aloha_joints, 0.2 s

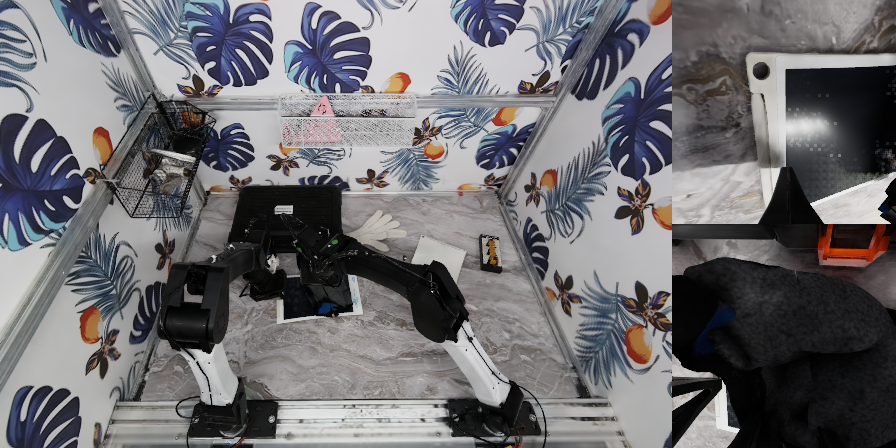R joints 52 137 120 -50 1 46, 345 132 67, 23 29 -93, 13 -95 -27, 32. L joints -5 104 61 -42 17 -12, 315 229 26, 3 -30 -95, 10 -95 30, 0. Camera -121 60 897, 63 0 -77, 0 -100 -1
[-0.093, 1.822, 1.059, -0.736, 0.302, -0.201, 0.00, 0.909, 2.397, 2.090, -0.879, 0.011, 0.799, 0.34]

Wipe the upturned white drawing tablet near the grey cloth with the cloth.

[-0.090, 1.868, 1.048, -0.724, 0.289, -0.197, 0.00, 0.905, 2.439, 2.014, -0.825, 0.003, 0.799, 0.00]
